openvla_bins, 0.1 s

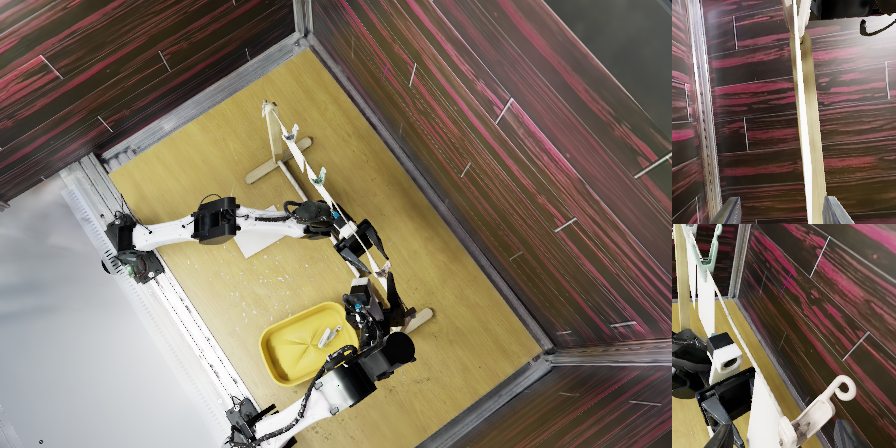R 78 112 1214, 4 -86 50, 94 -13 -30, 54. L 89 86 1388, 53 59 -60, -76 65 -3, 44. Camera 1675, 0 -23 -97

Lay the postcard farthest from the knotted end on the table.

129 126 129 128 128 127 155 129 129 126 128 128 129 127
